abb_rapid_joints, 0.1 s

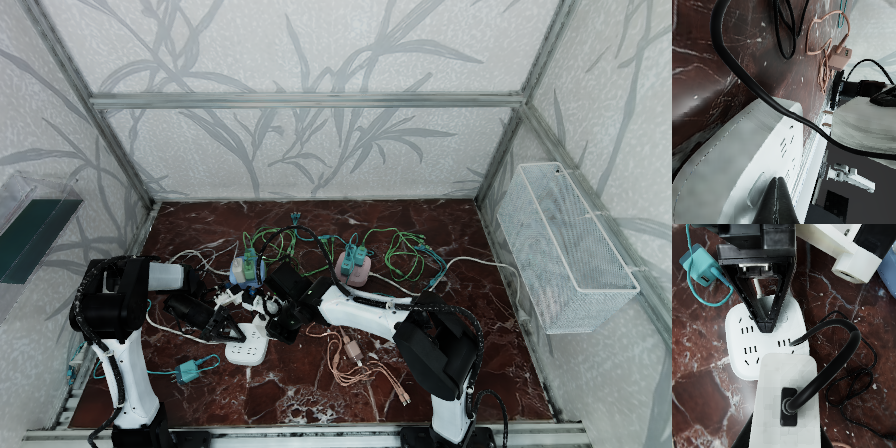R joints 53 107 74 -28 -15 -14, 238 80 95, 7 53 -85, 95 -30 -11, 31. L joints 2 121 62 -66 55 38, 238 172 39, -31 -83 -47, -14 -45 88, 0. Camera -113 -64 902, 64 -1 -77, -1 -100 0
T_ROB_R: MoveAbsJ [53.4,106.9,74.1,-28.3,-15.0,-13.7], vmax, fine, tool0;
T_ROB_R: g_MoveTo 30.5;
T_ROB_L: MoveAbsJ [1.8,120.8,61.8,-65.6,55.1,38.5], vmax, fine, tool0;
T_ROB_L: g_MoveTo 0.0;

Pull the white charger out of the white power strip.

T_ROB_R: MoveAbsJ [55.8,105.0,77.4,-41.6,-8.4,-4.5], vmax, fine, tool0;
T_ROB_R: g_MoveTo 17.1;
T_ROB_L: MoveAbsJ [1.9,121.9,61.8,-60.9,47.8,38.6], vmax, fine, tool0;
